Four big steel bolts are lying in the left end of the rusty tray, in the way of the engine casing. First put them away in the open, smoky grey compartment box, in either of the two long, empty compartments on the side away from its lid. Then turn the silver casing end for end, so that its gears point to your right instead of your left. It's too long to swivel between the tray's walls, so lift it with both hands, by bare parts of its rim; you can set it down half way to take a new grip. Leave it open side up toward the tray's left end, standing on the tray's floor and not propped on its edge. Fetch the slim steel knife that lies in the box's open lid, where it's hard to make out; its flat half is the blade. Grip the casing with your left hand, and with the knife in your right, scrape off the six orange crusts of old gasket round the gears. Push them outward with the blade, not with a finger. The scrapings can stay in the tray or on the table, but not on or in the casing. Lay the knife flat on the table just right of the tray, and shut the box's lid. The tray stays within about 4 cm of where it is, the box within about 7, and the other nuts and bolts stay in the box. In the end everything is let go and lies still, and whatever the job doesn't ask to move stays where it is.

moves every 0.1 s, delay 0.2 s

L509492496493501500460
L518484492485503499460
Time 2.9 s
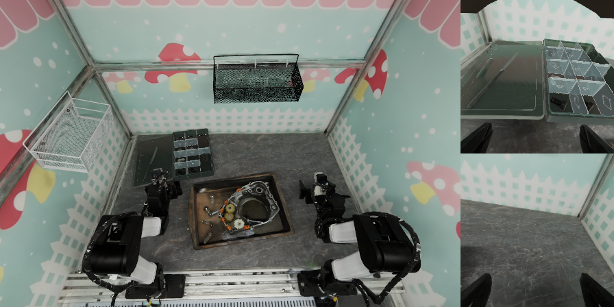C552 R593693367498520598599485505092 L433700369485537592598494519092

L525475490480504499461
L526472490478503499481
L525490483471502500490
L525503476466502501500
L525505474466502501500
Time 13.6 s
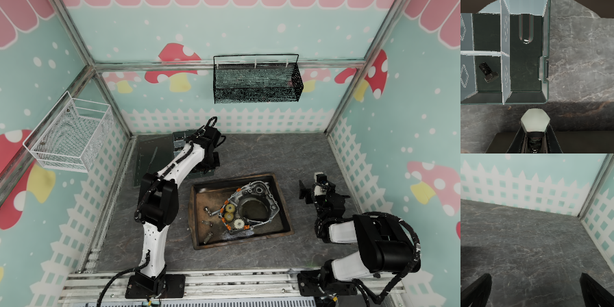C552 R593693367498520598599485505092 L480699386502596529598493516014

L487481561520498504490
L487481558520498504490
L488480546517498503490
L489483539513498503490
L490485534511499503490
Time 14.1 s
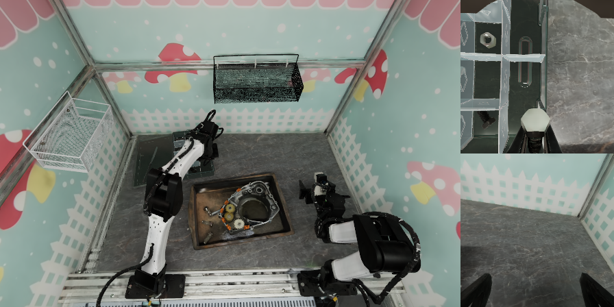C552 R593693367498520598599485505092 L477701404499591542598493517014

L491488530510499503490
L490490525508499504490
L490488524508499503490
L490485524508499503490
L489484521508498503490
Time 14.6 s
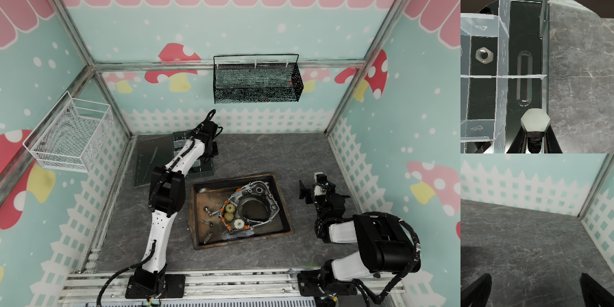C552 R593693367498520598599485505092 L476705410498590544598494516014

L489484521508498503490
L490485520507498503490
L490484520507499503490
L490482517507499503490
L489480513506499503490
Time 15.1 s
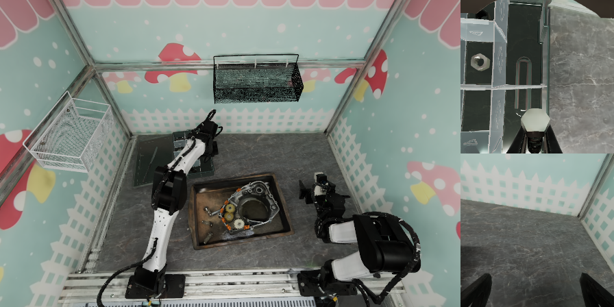C552 R593693367498520598599485505092 L476708413498589545598494517014

L490479512506498503490
L490479512506498503490
L490480511506498503490
L491484509505499503490
L493489506504499502490
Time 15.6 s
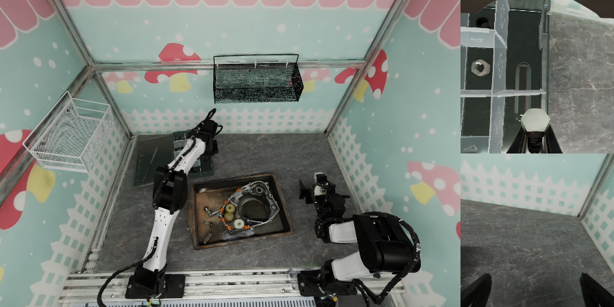C552 R593693367498520598599485505092 L475705415497588547598495517015

L497492503
L500493502
L501493502
L502494501
L502494501
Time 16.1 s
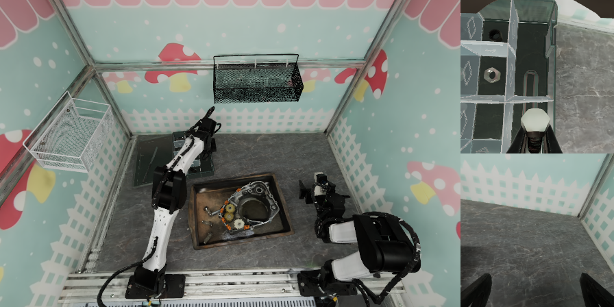C552 R593693367498520598599485505092 L473705416494588548598497518015

L502494501
L501495499
L501495499
L501495499
L501494500
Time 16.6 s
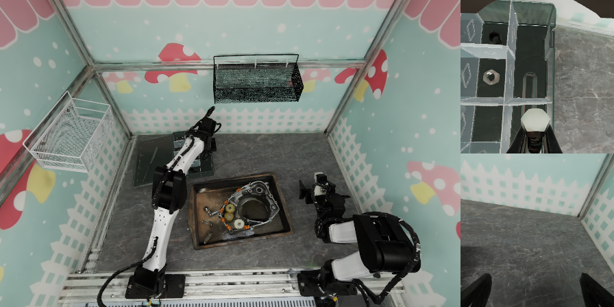C552 R593693367498520598599485505092 L473705417494587549598497518015

L500495500
L500497500
hold
hold
L501502499
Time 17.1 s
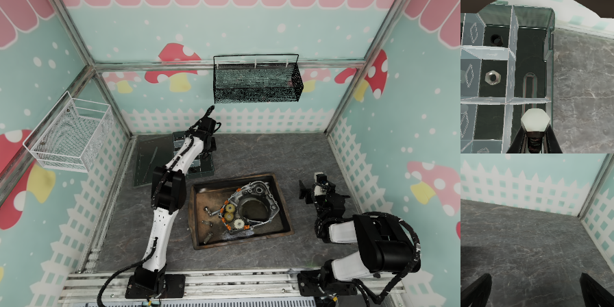C552 R593693367498520598599485505092 L473703417494586550598496518015

L501502499
L500502499
L500502499
L500502499
hold
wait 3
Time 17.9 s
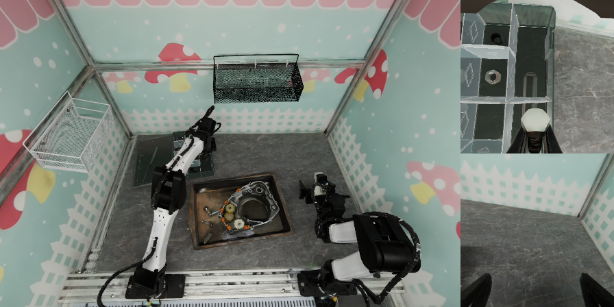C552 R593693367498520598599485505092 L473703416494587549598496518015

L499511500499500501490
L498520500498499502490
L498525500497499502490
L498525501497498502490
L497527501497498502490
L497531500496498503490
L496535499495499503490
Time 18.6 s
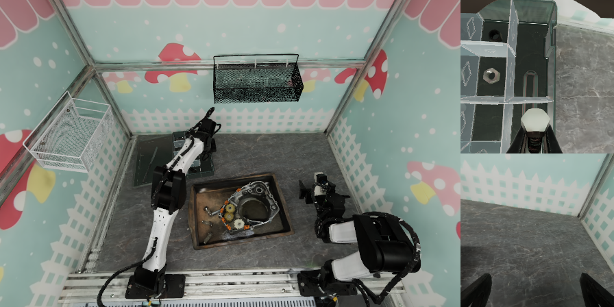C552 R593693367498520598599485505092 L473705416494587549598496518015

L497537498494499503490
L496539498494499504490
L497540497493499504490
L496539497493499504490
L496535497494499504490
